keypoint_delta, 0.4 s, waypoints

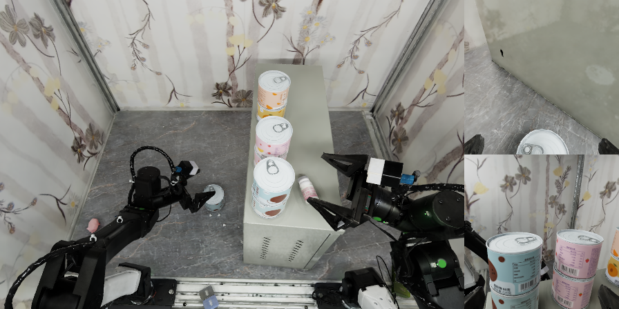R 160 464 255, -90 -14 41, 42 -4 91, 94. L -110 772 417, 80 33 50, 54 -5 -84, 93. Camera 926, -2 83 56, 100 2 0

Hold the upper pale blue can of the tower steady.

R481495492502511463472521475 L478558473502500502495493508
